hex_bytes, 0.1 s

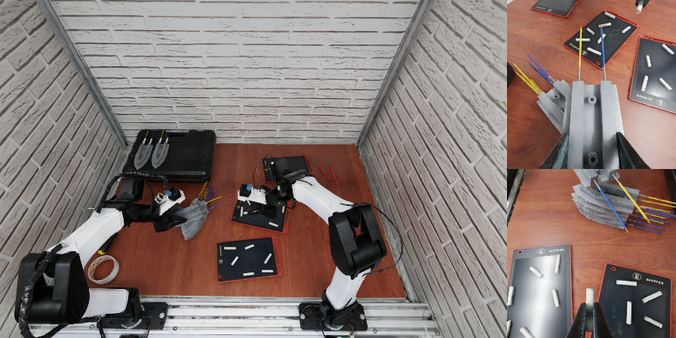R -3 772 434, -70 72 -4, -2 3 100, 5. L -244 776 421, 69 65 31, 43 -2 -90, 42. Camera 910, 1 78 63, 100 -1 0

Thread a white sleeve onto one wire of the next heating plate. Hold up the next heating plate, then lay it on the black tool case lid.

82E7EE80480E8027FBFFF7FE81E7EE79D80E844FFF
